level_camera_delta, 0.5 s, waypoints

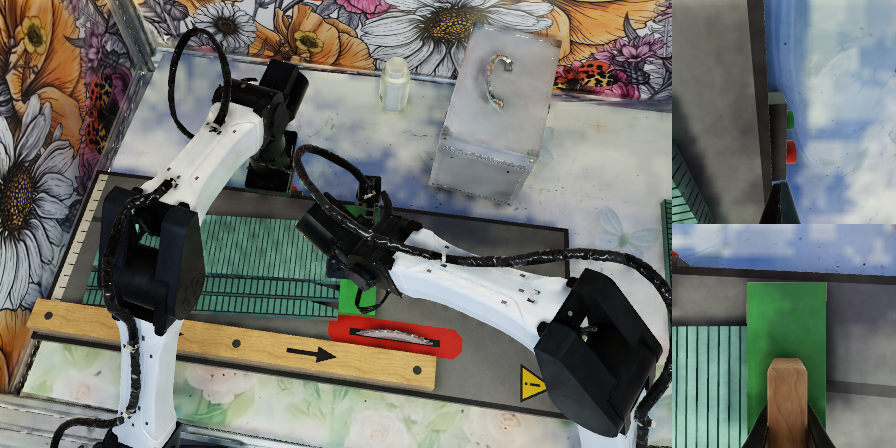R 25 811 352, -2 89 45, 100 6 -8, 20. L -108 814 487, 3 99 15, 15 -15 98, 0. Camera 896, -2 89 45, 100 2 0

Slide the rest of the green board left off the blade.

R519504490496498494480 L500500500501500500500
